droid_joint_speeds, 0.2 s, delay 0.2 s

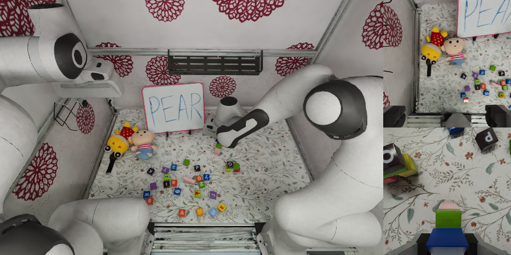R joints -11 18 34 -140 -23 153 -72, 434 -96 100, 0 0 -100, 35 94 0, 29. L joints 4 -40 6 -136 3 96 52, 331 374 466, 0 0 -100, 1 -100 0, 78. Camera -125 62 888, 64 -1 -77, 0 -100 0

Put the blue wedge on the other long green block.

[0.01, 0.01, -0.01, 0.00, -0.02, 0.01, 0.01, 0.76, 0.00, 0.00, 0.00, 0.00, 0.00, 0.00, 0.00, 0.00]
